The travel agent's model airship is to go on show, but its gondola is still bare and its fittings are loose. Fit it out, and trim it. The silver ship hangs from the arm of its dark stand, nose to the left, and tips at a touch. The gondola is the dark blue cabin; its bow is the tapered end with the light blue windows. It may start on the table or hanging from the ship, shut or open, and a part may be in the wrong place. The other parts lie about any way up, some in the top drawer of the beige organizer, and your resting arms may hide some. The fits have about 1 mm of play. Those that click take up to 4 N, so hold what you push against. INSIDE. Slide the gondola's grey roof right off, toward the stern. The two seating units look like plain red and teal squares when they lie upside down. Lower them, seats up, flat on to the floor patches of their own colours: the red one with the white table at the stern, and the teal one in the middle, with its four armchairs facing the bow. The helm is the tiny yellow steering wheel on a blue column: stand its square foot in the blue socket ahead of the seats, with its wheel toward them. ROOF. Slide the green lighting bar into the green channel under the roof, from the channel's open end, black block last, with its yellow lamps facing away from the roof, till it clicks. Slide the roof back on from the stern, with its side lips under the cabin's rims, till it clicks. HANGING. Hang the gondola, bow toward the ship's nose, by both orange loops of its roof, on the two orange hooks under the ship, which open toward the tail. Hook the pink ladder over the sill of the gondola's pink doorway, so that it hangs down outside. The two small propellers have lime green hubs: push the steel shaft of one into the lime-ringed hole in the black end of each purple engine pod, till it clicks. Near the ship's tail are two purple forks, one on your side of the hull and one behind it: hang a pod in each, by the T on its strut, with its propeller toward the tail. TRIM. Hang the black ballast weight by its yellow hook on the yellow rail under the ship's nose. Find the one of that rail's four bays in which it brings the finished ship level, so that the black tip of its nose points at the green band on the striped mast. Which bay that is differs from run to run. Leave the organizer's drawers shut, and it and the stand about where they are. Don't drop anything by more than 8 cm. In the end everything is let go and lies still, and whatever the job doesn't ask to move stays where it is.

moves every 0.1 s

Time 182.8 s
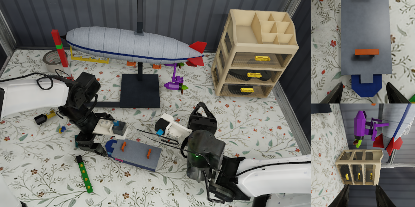C551 R538635354515508598506400508037 L474670339549585483468499405066

L501501497
L501501497
L501500497
L501498498
L501497500
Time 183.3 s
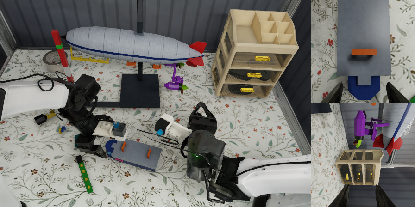C551 R538635354515508598506400508037 L473672338549585482469498405066

L502496501
L502497500
L501498500
hold
hold
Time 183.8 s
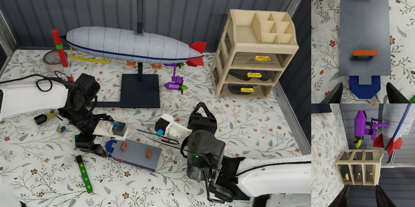C551 R538635354515508598506400508037 L474671339550585483469499405066

hold
hold
L502504499
L504508498
L506510498
L505509499
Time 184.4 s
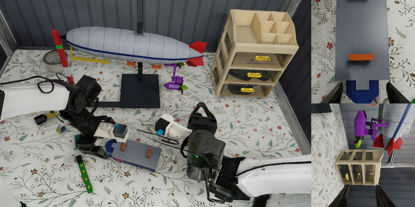C551 R538635354515508598506400508037 L475672337550585483468499405066

L504509501
L504511500
L504513499
L505515498498499500500
L503514499
